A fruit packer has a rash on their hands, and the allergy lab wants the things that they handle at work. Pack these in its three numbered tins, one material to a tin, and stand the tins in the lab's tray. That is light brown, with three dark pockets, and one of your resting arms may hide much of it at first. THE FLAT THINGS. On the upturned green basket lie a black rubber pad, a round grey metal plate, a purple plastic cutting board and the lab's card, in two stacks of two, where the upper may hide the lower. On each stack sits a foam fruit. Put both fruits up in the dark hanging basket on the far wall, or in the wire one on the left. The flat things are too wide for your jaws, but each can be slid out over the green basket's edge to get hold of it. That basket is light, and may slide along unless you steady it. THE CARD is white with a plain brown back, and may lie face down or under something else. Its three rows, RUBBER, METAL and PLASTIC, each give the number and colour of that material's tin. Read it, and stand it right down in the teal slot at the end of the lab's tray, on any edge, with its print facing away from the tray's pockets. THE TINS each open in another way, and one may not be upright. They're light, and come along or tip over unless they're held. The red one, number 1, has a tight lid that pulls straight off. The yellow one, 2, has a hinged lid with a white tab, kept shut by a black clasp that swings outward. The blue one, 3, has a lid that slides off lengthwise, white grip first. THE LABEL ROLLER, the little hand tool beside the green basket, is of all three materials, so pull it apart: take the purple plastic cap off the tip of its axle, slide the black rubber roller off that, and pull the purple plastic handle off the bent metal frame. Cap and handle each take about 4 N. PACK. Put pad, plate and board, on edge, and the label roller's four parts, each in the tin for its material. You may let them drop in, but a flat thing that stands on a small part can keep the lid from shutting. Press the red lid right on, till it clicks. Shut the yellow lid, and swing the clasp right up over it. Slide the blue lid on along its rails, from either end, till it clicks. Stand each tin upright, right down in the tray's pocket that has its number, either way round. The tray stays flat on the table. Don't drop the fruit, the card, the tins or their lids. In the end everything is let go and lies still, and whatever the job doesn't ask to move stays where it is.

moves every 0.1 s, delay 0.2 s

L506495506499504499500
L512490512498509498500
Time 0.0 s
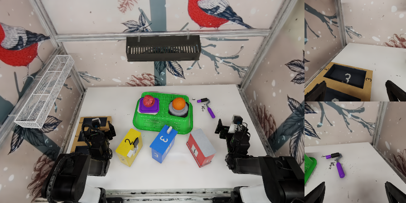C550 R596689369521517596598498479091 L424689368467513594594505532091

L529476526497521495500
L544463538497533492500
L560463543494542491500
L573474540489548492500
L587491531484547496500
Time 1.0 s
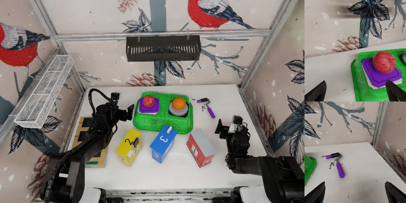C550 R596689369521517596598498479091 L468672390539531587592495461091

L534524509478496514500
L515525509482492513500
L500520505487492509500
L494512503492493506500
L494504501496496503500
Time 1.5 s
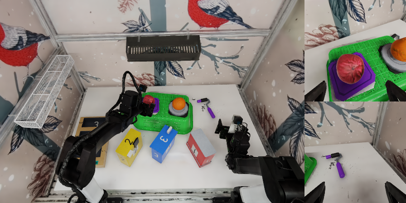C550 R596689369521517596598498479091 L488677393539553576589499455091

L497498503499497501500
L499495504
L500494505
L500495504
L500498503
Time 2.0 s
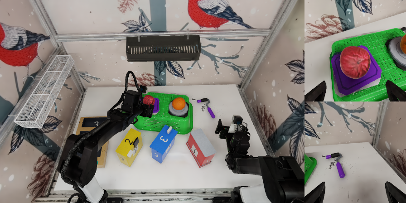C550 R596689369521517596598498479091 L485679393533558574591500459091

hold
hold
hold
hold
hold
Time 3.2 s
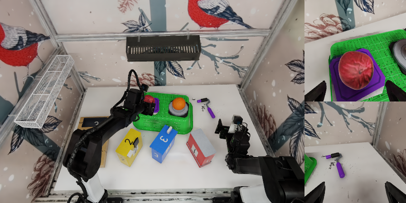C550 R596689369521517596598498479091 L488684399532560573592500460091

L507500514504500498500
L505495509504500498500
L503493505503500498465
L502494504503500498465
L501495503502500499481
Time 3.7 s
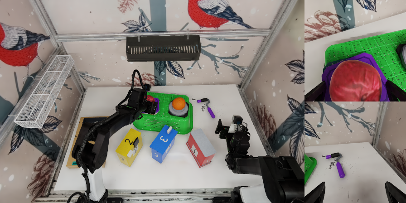C550 R596689369521517596598498479091 L490688404532560574592500460075

L501497503502501499492
L501497502502501499493
L502498502502501499493
hold
hold
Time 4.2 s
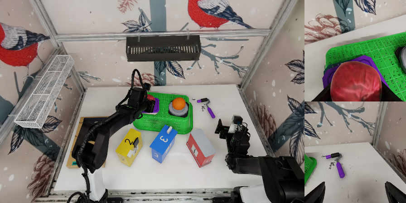C550 R596689369521517596598498479091 L490687405532558575592500460064

L500502499
L500503498
L498493498499499501490
L497483498500498501490
L481465498502493503490
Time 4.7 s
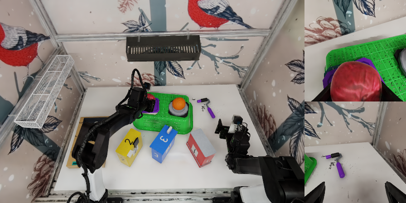C550 R596689369521517596598498479091 L490686405533557575592500460064

L466447498506488504490
L449431496508484505490
L436419495510481504490
L426418495510480504490
L423426492508480504490
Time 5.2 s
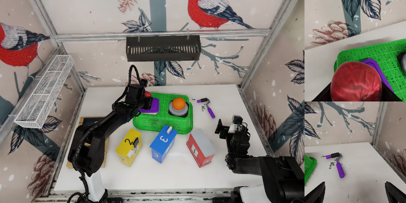C550 R596689369521517596598498479091 L481673405523555581595504470064

L424437488506480504490
L424443486504481505490
L424445484504481504490
L423444482505481504490
L422444480505480503490
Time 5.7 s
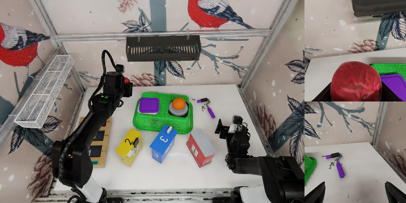C550 R596689369521517596598498479091 L455651406503547588599508493064

L423446479505480503490
L422448478505479502490
L422452476505478501490
L421456475505475500490
L421461475505474499490
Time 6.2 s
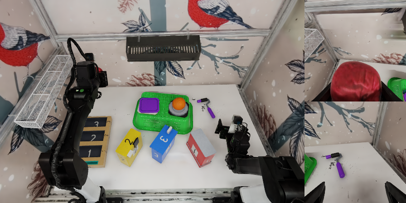C550 R596689369521517596598498479091 L424632404478539589598509520064

L420472477504470498490
L419485479503467496490
L427503481501466495490
L436513480500466494490
L454517481500471495490
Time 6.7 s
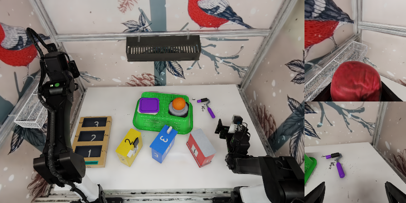C550 R596689369521517596598498479091 L393617398448531580585504553064

L467516483500476496490
L477514484500481497490
L481515485500484498490
L483517487499487499490
L484521488498489499490
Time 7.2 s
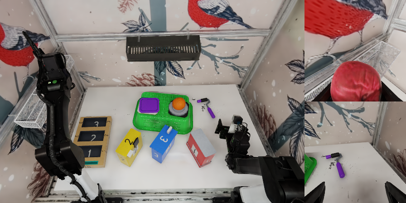C550 R596689369521517596598498479091 L378623396429533562566500576064

L487515490499492499490
L490508492500493500490
L493502493501495500490
L494502493500496500490
L494503493499496500490
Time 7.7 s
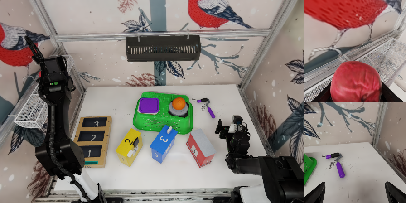C550 R596689369521517596598498479091 L376628394426535557561500579064

L495504493499496500490
L495504494499497500490
L497503495
L498499496
L500496497
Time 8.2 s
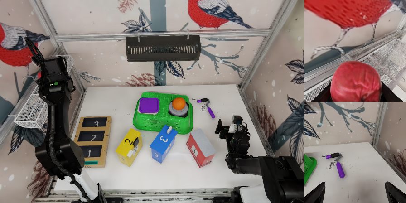C550 R596689369521517596598498479091 L374629394424535555559500581064

L501496498
L501496499
L501496499
L501496499
L501496499
L501497499
L501497499
L501497499
L501497499500500500523
L501497499500500500523
L501497499500500500516
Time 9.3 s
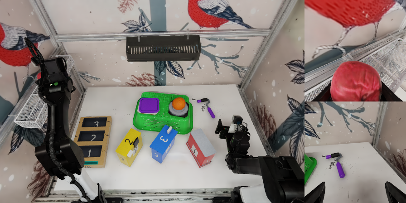C550 R596689369521517596598498479091 L374629393424535554558500582070

L501497499
L501497499
L501497499
L501498499
hold
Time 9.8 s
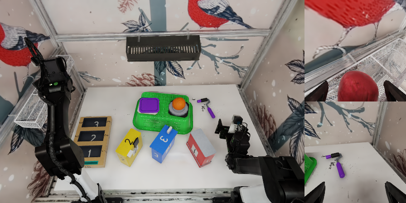C550 R596689369521517596598498479091 L374629393424535554558500582085

L509494494
L517488489
L528482481
L536479477500501500500
L551489479497507500500
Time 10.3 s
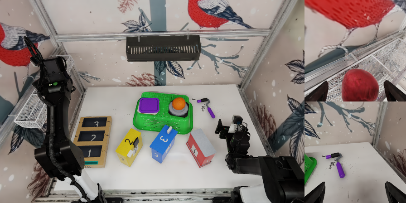C550 R596689369521517596598498479091 L376627391423535554557500582085

L561502483494512499500
L572521490490517499500
L578537497487519498500
L579547502486520498500
L578550503486520498500
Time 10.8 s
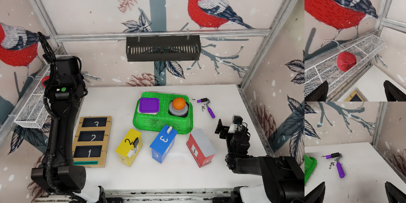C550 R596689369521517596598498479091 L401618382433534566570500572085

L577550502488520499500
L576548501490520499500
L577547501491521498500
L577545503492521498500
L579545505494522497500
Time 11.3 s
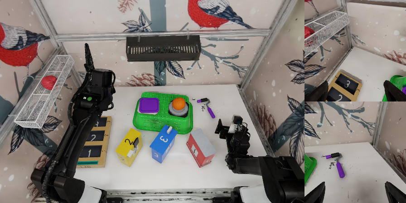C550 R596689369521517596598498479091 L437635382458546578589508544085

L581546506494522496500
L582550508494522496500
L584552509494523497500
L586556510493523497505
L587556509493524498505
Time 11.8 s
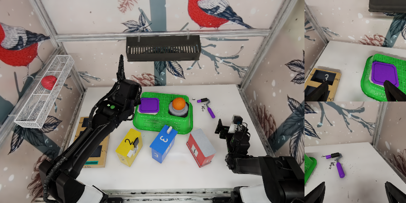C550 R596689369521517596598498479091 L465645381481551584598506518085

L588554509494524498500
L588553508495524498500
L588552510496525498500
L589549511497526498500
L581540514499524498500
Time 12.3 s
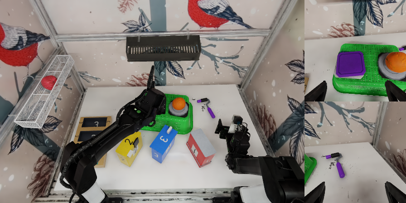C550 R596689369521517596598498479091 L501664382510558581599503486089

L574531516501522497500
L556524516502517498500
L542521516502514498500
L526518511501510500500
L518515506500507500500
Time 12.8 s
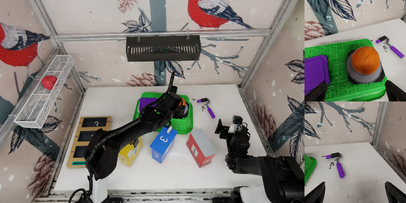C550 R596689369521517596598498479091 L524674387529558576594500465089

L512514503500505501500
L510514503500504501500
L509515503499503501500
L508516502499503501500
L507515502499503502500
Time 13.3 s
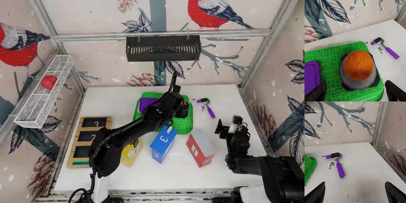C550 R596689369521517596598498479091 L526674388532556576592499462089

L504510501
L502505500
hold
hold
hold
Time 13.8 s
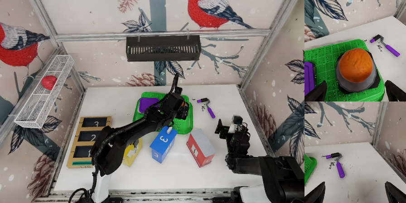C550 R596689369521517596598498479091 L528678389533558575591500459089

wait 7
L502506507
L505511513
L510517521
L513519526
L511514526
L509508525
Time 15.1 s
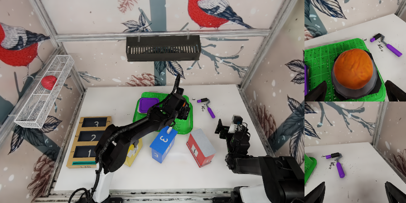C550 R596689369521517596598498479091 L531683391533559574591501459089

L506499517
L504494510502500498500
L502493506502500498472
L501493505502500498471
L501493505502500498484
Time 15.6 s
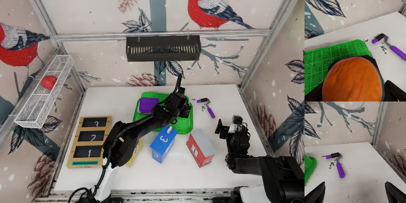C550 R596689369521517596598498479091 L533688397533559574591501459077

L501493505501500498491
L501494504501500499492
L500495504501500499492
hold
L500502500
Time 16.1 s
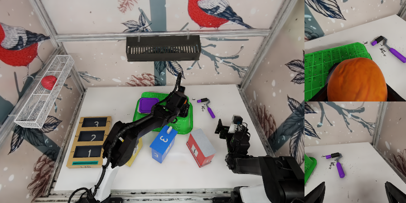C550 R596689369521517596598498479091 L534686398534558574591500459070

L500502500
L500502499
L498491499502499501490
L497481499504498501490
L479464495511493503490
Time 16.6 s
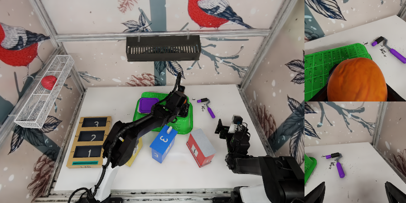C550 R596689369521517596598498479091 L534686398534558574591500459070

L463448490518489504490
L442433484522485503490
L431418483526484501490
L426413485526483498490
L422419485525483498490
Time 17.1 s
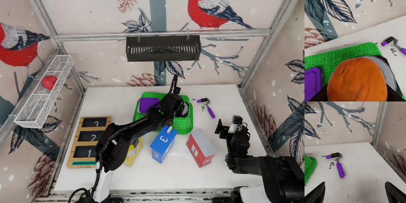C550 R596689369521517596598498479091 L520677394522549584594511468070

L417429486521482498490
L416438483518482498490
L418442481515483497490
L419445478514484497490
L418449477512485496490
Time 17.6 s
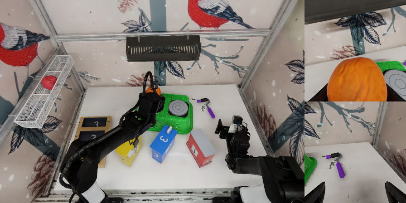C550 R596689369521517596598498479091 L490652390505526596599514491070

L418453476510485496490
L419458475508486496490
L421464474506487496490
L423472473503487496490
L425477473501488495490
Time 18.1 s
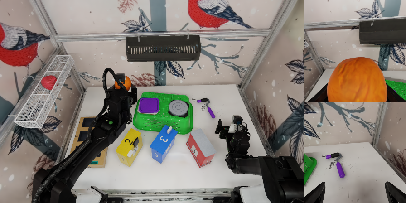C550 R596689369521517596598498479091 L459631384486511598599507513070

L427480473499489493490
L428477473499489491490
L429472472500488488490
L430473470500488487490
L430480469497486485490
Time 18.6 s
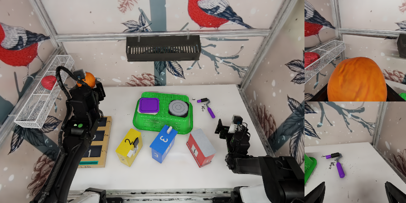C550 R596689369521517596598498479091 L420618376461508592592499539070

L430488469495485483490
L432503470489480480490
L432518471484476477490
L447538472478474476490
L461551471475472476490
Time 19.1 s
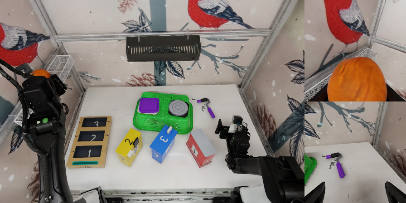C550 R596689369521517596598498479091 L386607365438519576575486565070

L481556472475476480490
L491551473478479485490
L498542474482483490490
L500531477486486493490
L500523482490489496490
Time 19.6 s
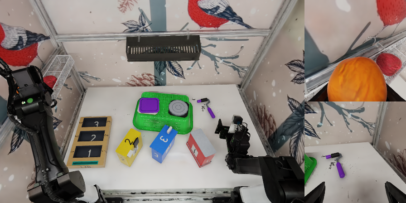C550 R596689369521517596598498479091 L374621361428548550554492584070

L499520485492490497490
L500513488495493498490
L502510490496495499490
L502508490496496499490
L502508490496496499490
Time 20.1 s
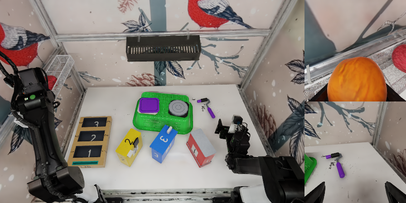C550 R596689369521517596598498479091 L373628358427556539545498589070

L502508491496496499490
L502508491496497499490
L502507492497497499490
L501506494498498500490
L501504495
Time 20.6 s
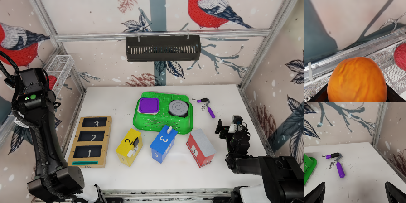C550 R596689369521517596598498479091 L373629357426557536544499590070

L501502496
L500498497
L500495497
L500495497
L500495498
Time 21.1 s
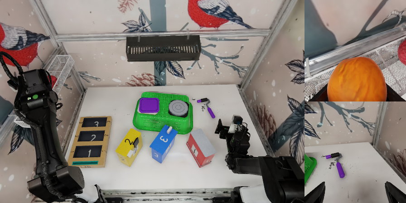C550 R596689369521517596598498479091 L374632356426558534543501590070

L499495499
L499497500
L499498501
L499498501
L499498502
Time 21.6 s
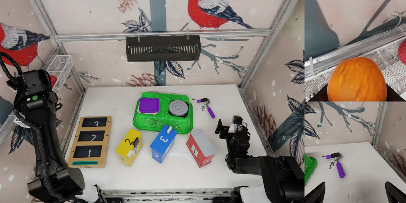C550 R596689369521517596598498479091 L374631355426558534543501590070

L499498502
L500498502
L500498502
L500498502
L500498502
L500498501
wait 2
R496494501499498501500 L500499501500500500517
R491489502498497502500 L500499501500500499517
R477473501497493506500 L500499501500500499512
R464458501497490509500
R451462484493486511500 L506499498
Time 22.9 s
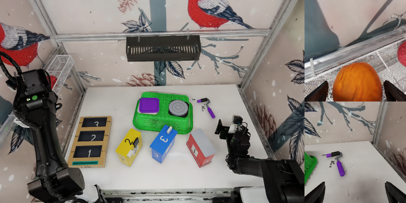C550 R595687369519518596598499481091 L374629356425556535542500591085

R446479466487484510500 L511496496
R448508445479481505500 L519488493
R451524434475480500500 L523485490
R459532432473480495500 L522489490496500499500
R465534435472481491500 L517497490495499498500
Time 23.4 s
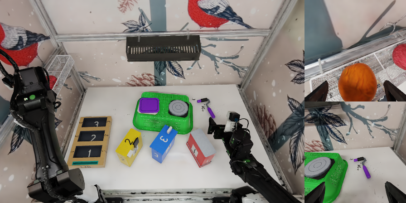C550 R572671356491521597599509507091 L378623354425555538543497590085

R477532447474485487500 L510506493493498498500
R485531457476487485500 L505510496494498498500
R495528471481491486500 L502511498494499498500
R499523480485493488500 L502511499495499498500
R500514489491496492500 L502510500495500499500
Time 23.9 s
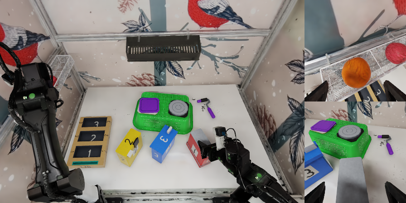C550 R558679338471546584595505531091 L381619352425555537543497590085

R499505494495497496500 L502509501496500499500
R498497497498497498500 L501507501497500499500
R499493499 L501506501
R499492500 L500504500
R499492500 L500503500
